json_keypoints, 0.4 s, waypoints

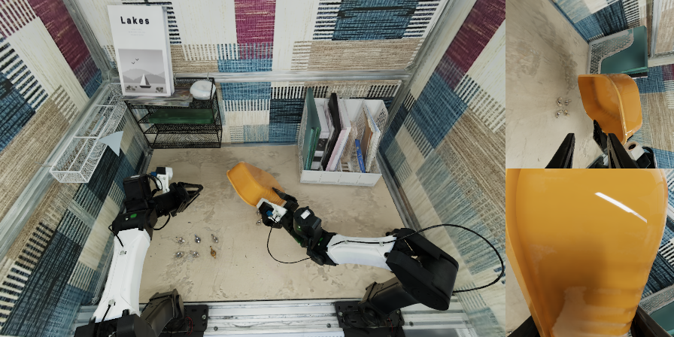R 318 -1 188, 82 55 -13, 51 -60 62, 71. L 313 230 257, 63 -67 -40, 2 -50 87, 34. Camera -106 52 891, 62 0 -78, -2 -100 -1
{"right": {"points": [219.8, -67.3, 204.6, 295.6, 26.3, 160.4, 341.4, -28.3, 216.4]}, "left": {"points": [237.6, 309.9, 304.5, 313.4, 216.1, 280.2, 312.4, 243.0, 233.4]}}

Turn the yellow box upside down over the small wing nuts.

{"right": {"points": [210.4, -77.0, 177.8, 290.6, -6.2, 110.3, 324.4, -22.2, 181.3]}, "left": {"points": [240.2, 313.0, 298.7, 281.0, 213.4, 239.3, 295.9, 253.3, 206.8]}}
